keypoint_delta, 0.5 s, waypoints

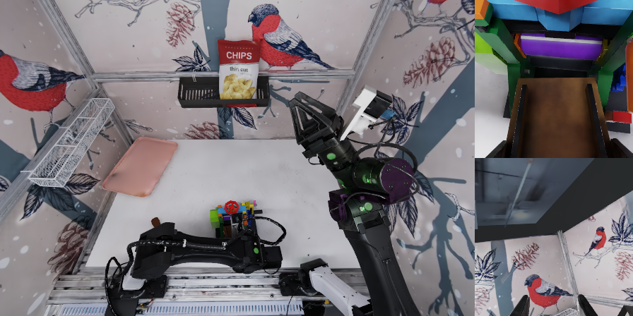R 111 227 324, -63 -60 50, 46 24 86, 33. L -10 786 264, -18 77 62, 98 6 21, 78. Camera 881, -1 77 64, 100 1 0

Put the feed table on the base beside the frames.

R500500500501499499501499499 L484503504485495489563505519
